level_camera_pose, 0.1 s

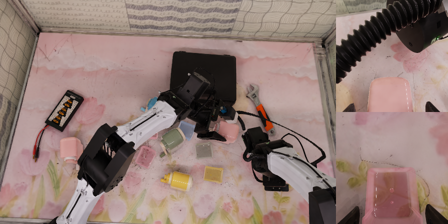R 370 887 120, 60 80 -6, -9 0 -100, 77. L 184 824 258, 82 50 -26, -31 1 -95, 77. Camera 911, 0 94 35, 100 0 0
R593722280560580494491500400077 L546706314582550474469501405077

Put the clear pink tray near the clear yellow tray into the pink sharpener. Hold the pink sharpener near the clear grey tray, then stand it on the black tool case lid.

R592722280558581494490500401077 L546710315583550474470500405076
